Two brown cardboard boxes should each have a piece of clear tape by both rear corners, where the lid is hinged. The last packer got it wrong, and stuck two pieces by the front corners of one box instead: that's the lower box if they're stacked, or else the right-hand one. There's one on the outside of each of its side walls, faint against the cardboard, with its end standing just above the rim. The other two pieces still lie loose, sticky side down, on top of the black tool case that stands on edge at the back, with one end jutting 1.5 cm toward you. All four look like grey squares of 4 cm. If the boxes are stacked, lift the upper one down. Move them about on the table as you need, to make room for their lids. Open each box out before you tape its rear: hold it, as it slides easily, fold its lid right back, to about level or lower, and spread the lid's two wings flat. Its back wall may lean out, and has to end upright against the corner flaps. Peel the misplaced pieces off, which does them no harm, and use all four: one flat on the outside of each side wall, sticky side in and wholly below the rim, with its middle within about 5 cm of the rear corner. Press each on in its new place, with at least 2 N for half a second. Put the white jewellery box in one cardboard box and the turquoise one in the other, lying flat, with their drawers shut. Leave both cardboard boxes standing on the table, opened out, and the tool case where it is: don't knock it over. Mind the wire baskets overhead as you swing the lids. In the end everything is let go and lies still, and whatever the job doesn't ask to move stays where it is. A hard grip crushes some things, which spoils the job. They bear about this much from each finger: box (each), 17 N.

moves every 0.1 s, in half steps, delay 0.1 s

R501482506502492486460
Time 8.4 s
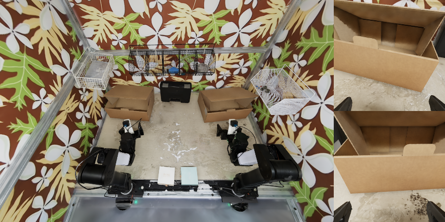C553 R585691362501522598600497499095 L434688366490520598599492511095

R504466512501484470460
R503448519503476458460
R500440522502472452478
R497452520497470450488
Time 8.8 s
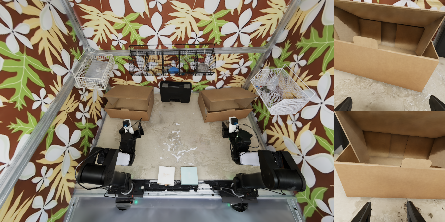C553 R587683364498518598598482506035 L434688366490520598599492511095

R495464516492470448500
R494466514492468448500
R494466514493468447500
R494464514493468447500
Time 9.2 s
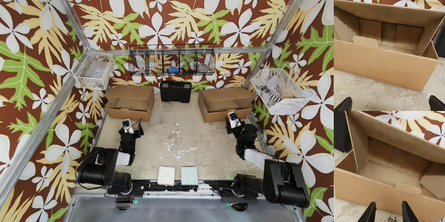C553 R588675367491519598591461516034 L434688366490520598599492511095

R494460514496468448500
R493456513496468448500
R495454512496468448500
R495458512496468448500
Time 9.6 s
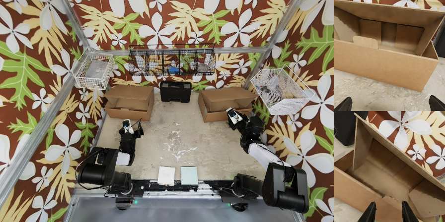C553 R588667371482523596572437529034 L434688366490520598599492511095

R495460512496468448500
R495470512496468448500
R496478513496468448500
R498494514494468449500
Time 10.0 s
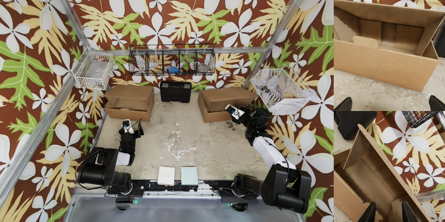C553 R589659374476526594552422535034 L434688366490520598599492511095

R499500516495468451500
R497506508495476464500
R497506508496478466500
R497506508495478469500
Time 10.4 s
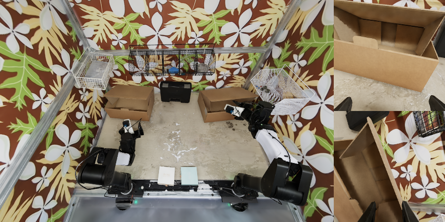C553 R589658377471533590529413541034 L434688366490520598599492511095

R500502513498480470500
R500502513498480470500
R499504512498480470500
R500502513498478470500
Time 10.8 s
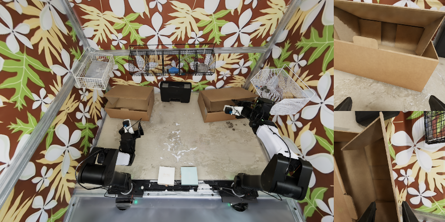C553 R590658380469539587509410543034 L434688366490520598599492511095

R499502507499482476500
R498502501497488486500
R496504497497492495500
hold
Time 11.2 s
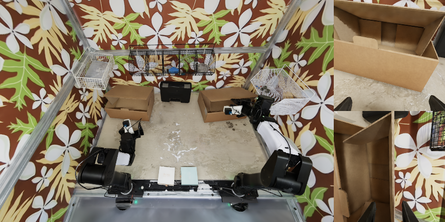C553 R590659381468542585497410543034 L434688366490520598599492511095

hold
hold
hold
hold
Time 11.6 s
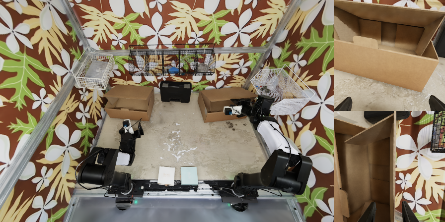C553 R590658381467542584496410544034 L434688366490520598599492511095

hold
hold
hold
hold
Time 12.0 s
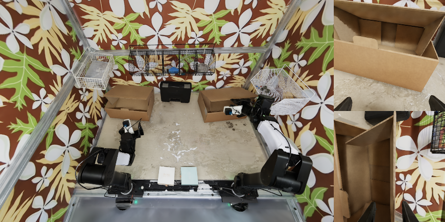C553 R589658381466542584497410544034 L434688366490520598599492511095

hold
R498508523
R495518547497500499500
R493526569
R492528576497500499500
R492514551 L519494484496514505460
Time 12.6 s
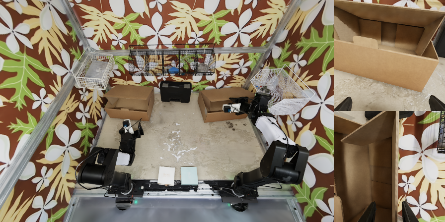C553 R589663389465545582496412547034 L434688366490520598599492511095

R497500529 L539488467490528512460
R498490510504504498471 L554480452488540515469
R496488506504504498471 L563488448481546521489
R496490506504504498487 L568512445472550525495
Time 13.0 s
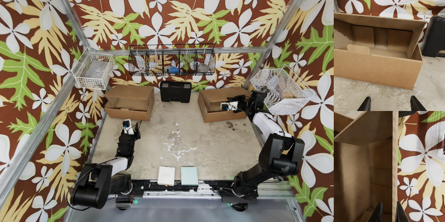C553 R589664392465545582496412547012 L438681362500517598600495500048

R496498502 L572528443466552526500
L570524444466552526500
R499504498 L571510446471552526500
R489504470 L562504450475546522500
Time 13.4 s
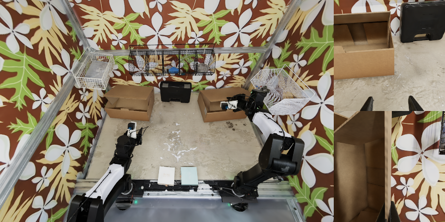C553 R589663393465544583496411545004 L448681354521528594597504477045

R478504439 L555504454477540521500
R470506414 L548504458480536519500
R474506428 L535498467487528514500
R467506431496498500500 L533490468490528512500
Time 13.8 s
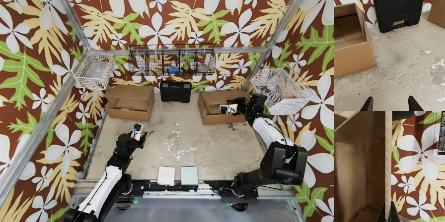C553 R586662385468543584497411545004 L456681348535540584590509458045

R462510430 L536482468492528511500
R453512416492500502500 L544474467493532513500
R459512433492498502500 L534474474496526509500
R452512441489498501500 L531476473496526509500
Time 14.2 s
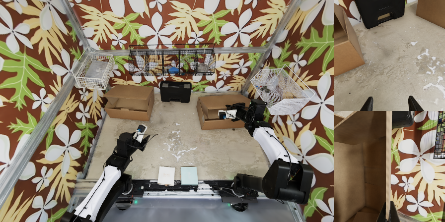C553 R580660373469543585497411545003 L461680343545548575582511444045

R446510447487500502500 L531478468494526510500
R434510437485500501500 L540472464495532512500
R449512448487500502500 L531472473497524508500
R451510453485504501500 L529476474497524508500
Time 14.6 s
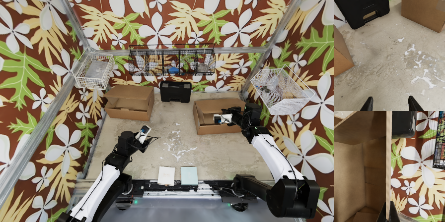C553 R570659365468546583497412548003 L466678338552553568574513434045

R449508457485506501500 L531480468494526510500
R434504450483506502500 L538476465494530510500
R446506456483504502500 L531476473496524509500
R449504457482506500500 L528478472496524509500
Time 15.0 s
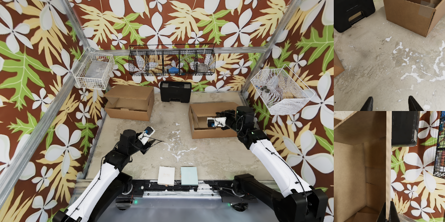C553 R560658359469549582498414551003 L471676334557557559565513425045

R447502458482508500500 L529480469494526510500
R433500449480506501500 L535476467494530510500
R449502457482504500500 L528476472495524507500
R454502458482506500500 L529478469495526507500
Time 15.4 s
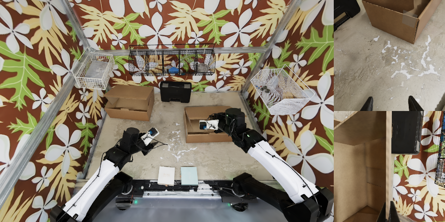C553 R549656353470554579499417556003 L475674330560563549554513417045

R451502457481508498500 L532478466493528508500
R437498451479508499500 L537474463491532509500
R452504464482506500500 L528476472495524507500
R457500468477508498500 L532476466493528508500
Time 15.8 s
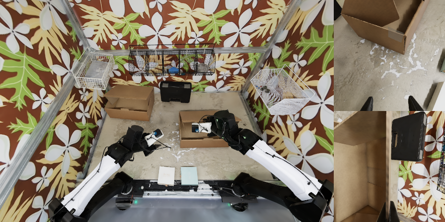C553 R539653346472558576500420561003 L480673326562568538543511410045

R455494469472508498500 L538478456490534512500
R456494471474506498500 L534474460493530508500
R462490474466504499500 L538472456491534509500
R473484482459504499500 L539474449488538513500
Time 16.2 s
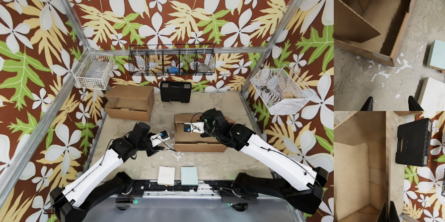C553 R532650344475565571503427568003 L485671321563574526529509405045

R472474490447502498500 L551470442487546514500
R475472490442498500500 L552470440485546514500
R481472489436498501500 L552496444487540514500
R491476487437498501500 L554514452488532511500
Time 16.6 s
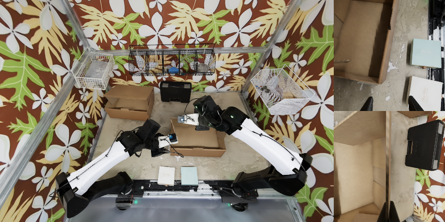C553 R525642346475580554505445583003 L495668314560580506506504400045

R499488480451496500500 L537520467492520506500
R505506470465494498500 L531520482496512502500
R510514466477494498500 L530514493500506496500
R508512476486496498500 L532520497
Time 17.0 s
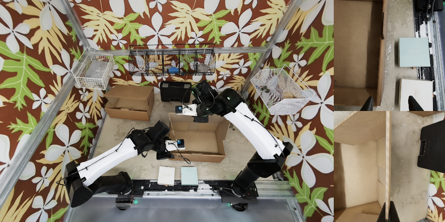C553 R524639346475588541506459591003 L500672310557582498497500400045

R504512482487496497500 L529528499
R505510484488496499500 L525524501
R506510486488496499500 L521516503
R503510487490496498500 L520514503
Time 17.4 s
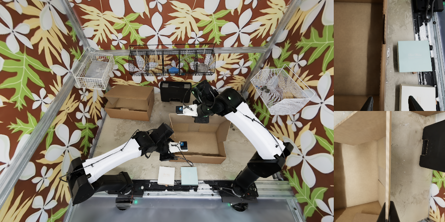C553 R525639345475588540506460591003 L504677309557582497495499400045

R501510488493494499500 L517514503
R500510491495496498500 L516516501
R501510493495496498500 L514516502
R499510494495496498500 L512512501
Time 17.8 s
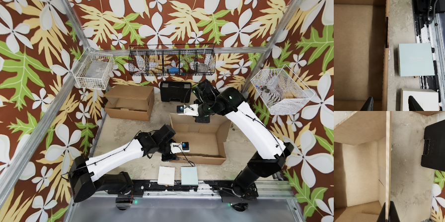C553 R525639345474588539506461592003 L506679309558581497495500400045

R499510494496496497500 L507508501
R499508494496496497500 L505504502
R499508494496496497500 L503504501
R499508494 L503504501
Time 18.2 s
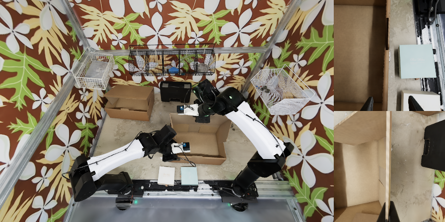C553 R525639345474588539506461592003 L506679309558581497496500400045

R499508494 L502504499
R499508494
R499508494
R499508494
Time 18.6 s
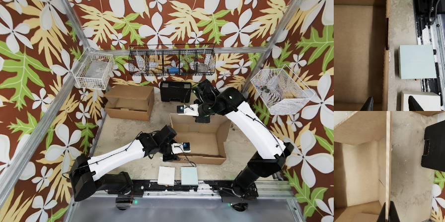C553 R525639345474588539506461592003 L507680309558581498496500400045

R500508496
R500508496
R500506496
R500506496
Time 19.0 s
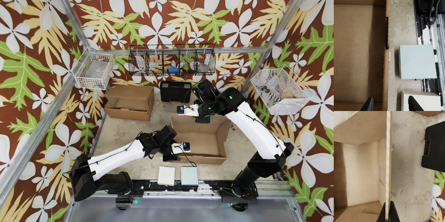C553 R525639345474588539505461592004 L507680309558581498496500400045

R501506497
R501506497
R499506498
R499506498
R499506498
R499504498
R499504498
R499504498
R499504498
R499504498
R500504500
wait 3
R500504500499502498540 L518522504500502500495
R500504500499502498540 L535544507500504500495
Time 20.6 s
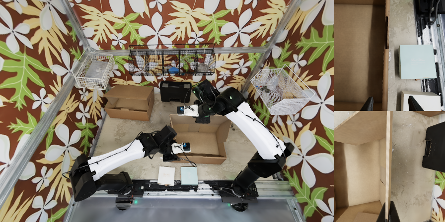C553 R525640343475590535503464593013 L507680309558581498496500400044

R499486516509504504540 L549564509500506500500
R498454535523510515537 L556564512502506499500
R499446537527510518528 L545534513504504495467
R495446534527508518510 L531506513505500493467
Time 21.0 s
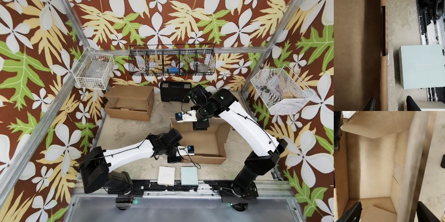C553 R525646340480595525498474597079 L513692309554584493492497400023

R496452531525508514500 L516490510504500491484
R495466525519506511500 L510490506504500494500
R494486519510504506500 L510490506504500494500
R494500514 L510490506504500494500
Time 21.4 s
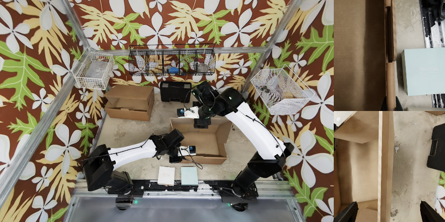C553 R525640342475590535502465593079 L514692310555583495493498400009

R496504509 L509490504504500494500
R497506504 L509490504502500495500
R503500505509506491500 L508490503
R511492508520512486500 L507490501
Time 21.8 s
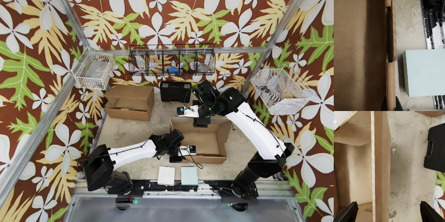C553 R525639344474589537504463593079 L514692311556583496493499400009

R518486513529516478500 L504492500
R519482511533518476500 L504492500
R526476511537520476500 L504492500
R531472513539522476500 L503494501
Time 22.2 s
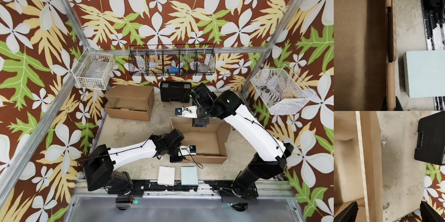C553 R526638346487585551506449586079 L515692311556583496494499400009

R534470523538522478500 L502494499
R532468533537522481500 L502494499
R527470558529520490500 L502494499
R523472571523516497500 L502494499
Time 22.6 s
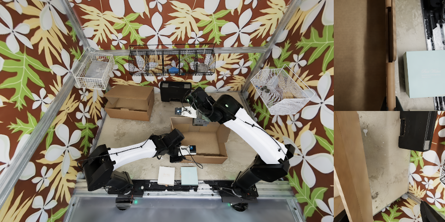C553 R530634350499576566508435575079 L515692311557582496494500400009

R515476578517514503500 L502494499
R509484563513508500500 L502496499
R502490553508504498500 L500496500
R499492543506502499500
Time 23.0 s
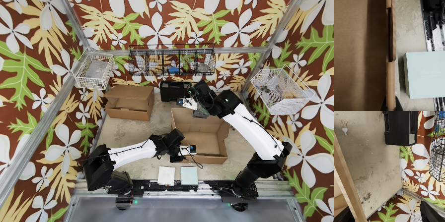C553 R533631359502571570515430570079 L515692311557582496493500400009

R500492545506502499500
R499494538
R498496532504500500500
R497496529
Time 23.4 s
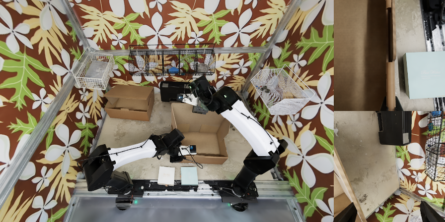C553 R533630364503570572518429568079 L515692311557582496493499400009

R496498527
R493498526503498501500
R493498526
R491498522
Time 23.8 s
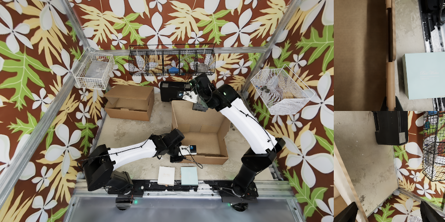C553 R534629368504569572519428567079 L515691311558582495493499400009

R491500518
R492502511
R492502506
R492502506
